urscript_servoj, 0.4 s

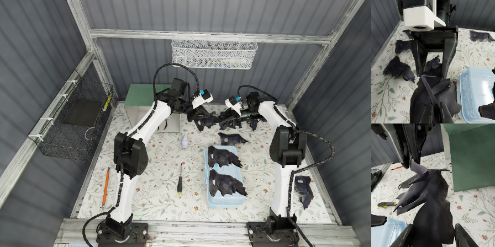R joints 2 131 116 -68 -71 -71, 453 -127 190, -1 95 -31, 97 -6 -22, 46. L joints -26 126 125 -46 48 37, 440 -47 249, 7 -86 -51, -99 -11 3, 7. Camera -114 58 877, 62 -1 -78, -1 -100 1
servoj([0.0273, 2.2940, 2.0159, -1.1949, -1.2439, -1.2389]) # right
rq_move(125) # right
servoj([-0.4518, 2.2061, 2.1734, -0.8020, 0.8324, 0.6486]) # left
rq_move(236) # left

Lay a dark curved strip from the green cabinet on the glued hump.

rq_move(138) # right
servoj([-0.4675, 2.2224, 2.1373, -0.6962, 0.8193, 0.6211]) # left
rq_move(246) # left
